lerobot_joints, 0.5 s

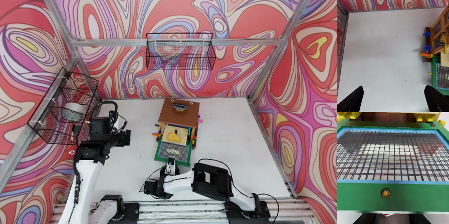R joints 80 133 79 -42 63 94, 220 40 14, 87 -21 -44, -22 -97 2, 43. L joints -3 56 61 -51 1 2, 280 288 257, 69 -4 -72, -6 -100 0, 86. Camera -119 63 905, 63 -1 -77, -2 -100 -1
{"right_j1.pos": 79.8, "right_j2.pos": 133.1, "right_j3.pos": 79.2, "right_j4.pos": -41.9, "right_j5.pos": 63.3, "right_j6.pos": 94.4, "right_grip.pos": 47, "left_j1.pos": -2.6, "left_j2.pos": 55.9, "left_j3.pos": 60.9, "left_j4.pos": -50.8, "left_j5.pos": 0.7, "left_j6.pos": 1.9, "left_grip.pos": 94}

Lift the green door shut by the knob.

{"right_j1.pos": 79.5, "right_j2.pos": 132.0, "right_j3.pos": 79.5, "right_j4.pos": -41.2, "right_j5.pos": 63.1, "right_j6.pos": 93.7, "right_grip.pos": 47, "left_j1.pos": -2.6, "left_j2.pos": 55.9, "left_j3.pos": 60.9, "left_j4.pos": -50.8, "left_j5.pos": 0.7, "left_j6.pos": 1.9, "left_grip.pos": 95}
